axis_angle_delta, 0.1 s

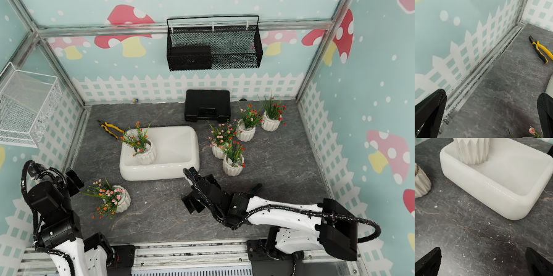R 195 -12 148, 60 52 -61, 65 -76 0, 91. L 211 436 232, 77 52 -37, 56 -83 0, 91. Camera -133 -45 957, 56 -3 -83, -4 -100 1

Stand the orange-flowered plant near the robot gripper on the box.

right position: 0.9 -5.3 -0.6; rotation: -0.20 0.07 -0.98 7.0; gripper: 9.2
left position: 0.0 0.0 0.0; rotation: 0.46 -0.85 -0.24 0.1; gripper: 9.2
